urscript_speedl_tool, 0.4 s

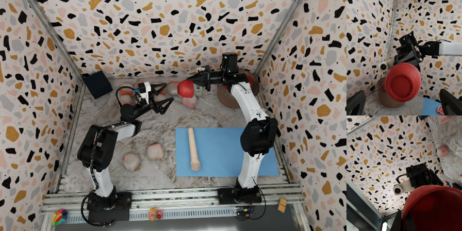R 79 652 546, -99 11 -2, 11 89 -44, 6. L -20 671 490, 86 -36 37, 32 -19 -93, 94. Camera 978, 1 87 49, 100 -1 0

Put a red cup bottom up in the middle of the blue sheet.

speedl(in_tool([0.001, -0.001, 0.001, 0.00, 0.01, 0.00]), a=5) # right
rq_move(254) # right
speedl(in_tool([0.000, 0.000, 0.000, 0.00, 0.00, 0.00]), a=5) # left
rq_move(0) # left
